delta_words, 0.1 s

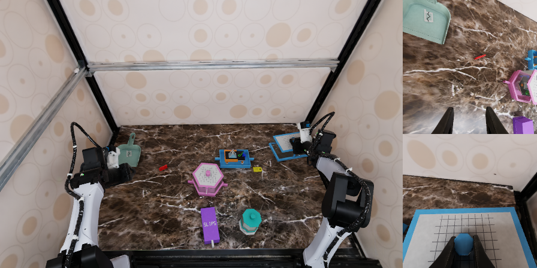R 445 756 645, -17 49 86, 98 1 18, 20. L -297 708 435, 22 77 60, 92 -36 12, 36. Camera 907, -1 74 67, 100 1 0

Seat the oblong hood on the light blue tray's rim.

R left 24 up 24 near 11 cw 4 close 20 L right 0 tipaway 0 open 1
